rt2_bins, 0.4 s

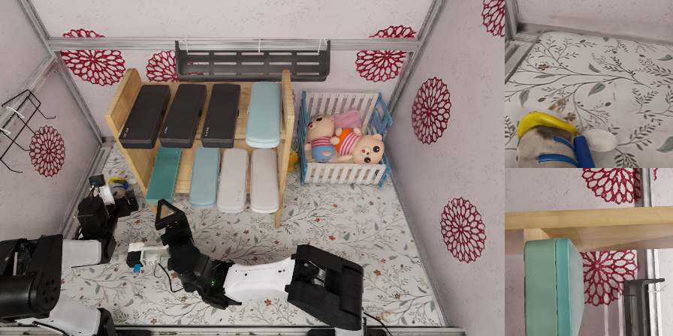R 244 149 250, 87 50 1, 1 -4 100, 91. L 400 367 128, 94 19 -28, 20 -98 2, 91. Camera -127 -64 883, 64 0 -77, 0 -100 0

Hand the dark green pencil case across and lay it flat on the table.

0 153 141 121 125 127 129 0 128 128 128 128 128 128 0
